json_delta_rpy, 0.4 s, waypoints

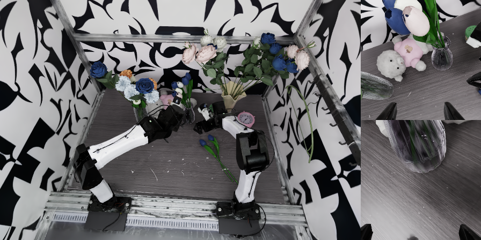R 426 -135 83, 33 48 -81, 59 -78 -22, 93. L 356 24 271, 81 -8 -59, -26 -94 -23, 49. Camera -164 -40 997, 56 3 -83, 5 -100 0

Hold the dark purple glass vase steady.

{"right": {"position": {"x": 52.2, "y": 19.4, "z": 50.1}, "rotation": {"roll": 11.5, "pitch": -31.5, "yaw": 10.4}, "grip": 1.00}, "left": {"position": {"x": 31.3, "y": -31.7, "z": 21.4}, "rotation": {"roll": -19.2, "pitch": -12.5, "yaw": 32.6}, "grip": 0.53}}
